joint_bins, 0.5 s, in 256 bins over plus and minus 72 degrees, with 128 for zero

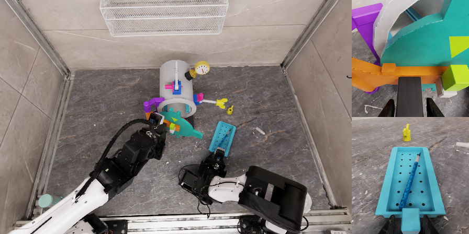R joints 62 109 37 -9 67 82, 260 -149 16, 83 -39 -39, -43 -90 0, 33. L joints -42 69 45 -9 -13 -7, 302 76 197, 75 -39 -53, -47 -88 0, 34. Camera 33 30 838, 45 -2 -89, -4 -100 0

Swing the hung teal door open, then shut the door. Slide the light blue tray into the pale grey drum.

128 128 128 127 128 129 90 128 128 128 128 127 128 97
